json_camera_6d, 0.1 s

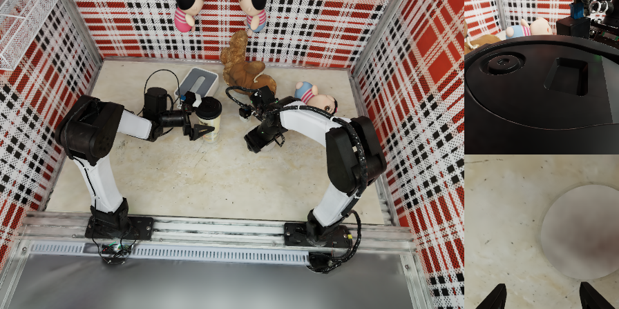R 89 -40 924, -19 32 93, 76 -55 35, 65. L -82 -127 917, 94 -7 32, 22 85 -48, 91. Camera 852, 2 -49 -87
{"right": {"position": [0.089, -0.040, 0.924], "rotation": [-0.620, -0.772, 0.141, 0.761, -0.547, 0.348], "gripper": 0.065}, "left": {"position": [-0.082, -0.127, 0.917], "rotation": [0.243, -0.521, -0.818, 0.225, 0.851, -0.475], "gripper": 0.091}}

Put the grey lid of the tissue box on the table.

{"right": {"position": [0.077, -0.060, 0.923], "rotation": [-0.569, -0.819, 0.073, 0.791, -0.521, 0.321], "gripper": 0.053}, "left": {"position": [-0.119, -0.120, 0.908], "rotation": [0.245, -0.542, -0.804, 0.221, 0.839, -0.498], "gripper": 0.092}}
